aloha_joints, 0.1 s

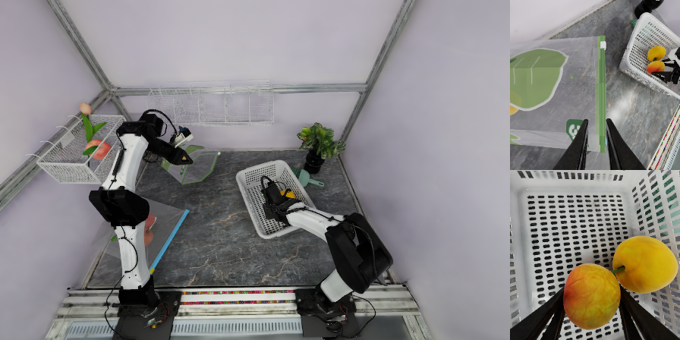R joints 31 94 51 -19 17 13, 342 -160 45, 53 -3 -84, 18 -97 15, 66. L joints 0 133 146 -88 31 37, 482 220 213, 22 -54 -81, -68 -68 26, 21. Camera -52 -61 791, 64 -1 -77, -2 -100 0
[-0.001, 2.322, 2.553, -1.535, 0.550, 0.645, 0.23, 0.539, 1.644, 0.888, -0.327, 0.298, 0.230, 0.73]

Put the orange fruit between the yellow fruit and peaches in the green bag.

[-0.001, 2.322, 2.553, -1.535, 0.550, 0.645, 0.18, 0.572, 1.518, 0.960, -0.612, 0.325, 0.258, 0.68]
